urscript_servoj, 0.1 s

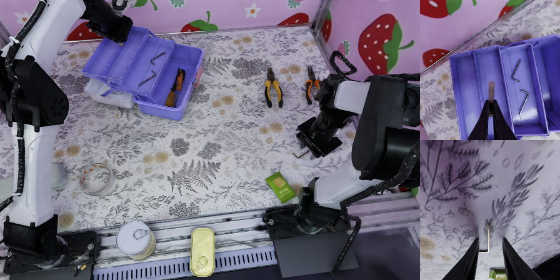R joints -19 84 37 -44 0 44, 189 -371 18, -1 0 -100, -90 -44 1, 38. L joints -19 139 146 -69 0 14, 538 125 175, 44 -13 -89, -52 -85 -13, 6. Camera -132 -45 697, 50 -6 -86, -12 -99 0
servoj([-0.3288, 1.4653, 0.6480, -0.7687, -0.0052, 0.7754]) # right
rq_move(150) # right
servoj([-0.3253, 2.4311, 2.5507, -1.2018, -0.0048, 0.2513]) # left
rq_move(237) # left

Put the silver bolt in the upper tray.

rq_move(151) # right
servoj([-0.3283, 2.4143, 2.4272, -1.0859, -0.0031, 0.2267]) # left
rq_move(255) # left
